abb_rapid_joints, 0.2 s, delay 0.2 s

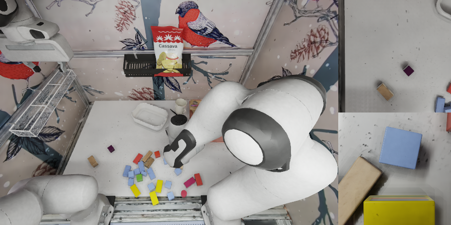R joints 17 -1 21 -167 2 165 -34, 266 -102 95, -1 -1 -100, 91 42 -1, 76. L joints 2 -34 4 -116 2 80 52, 339 353 578, -3 0 -100, -1 -100 0, 78. Camera -120 -58 881, 65 0 -76, -1 -100 0
T_ROB_R: MoveAbsJ [16.6,-1.5,21.2,-167.2,1.6,165.1,-33.5], vmax, fine, tool0;
T_ROB_R: g_MoveTo 76.1;
T_ROB_L: MoveAbsJ [2.4,-34.0,3.7,-116.0,2.3,80.4,51.5], vmax, fine, tool0;
T_ROB_L: g_MoveTo 77.6;

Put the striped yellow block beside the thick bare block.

T_ROB_R: MoveAbsJ [20.5,10.4,12.0,-164.3,-20.8,174.0,-16.9], vmax, fine, tool0;
T_ROB_R: g_MoveTo 75.9;
T_ROB_L: g_MoveTo 78.0;
